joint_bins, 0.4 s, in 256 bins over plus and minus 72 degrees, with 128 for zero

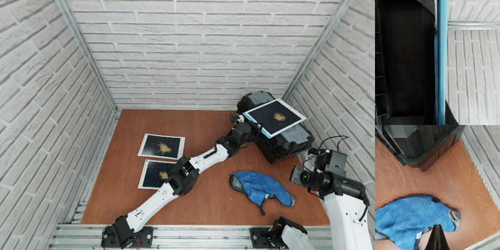R joints -24 50 50 -61 0 1, 198 -391 172, 46 -21 -86, -42 -91 0, 0. L joints -53 162 147 14 1 -90, 455 -310 190, 59 -81 -2, 2 -2 100, 6. Camera -53 65 800, 64 0 -77, 1 -100 1

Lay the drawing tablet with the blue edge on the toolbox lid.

128 128 128 128 128 128 0 128 128 129 127 128 128 127
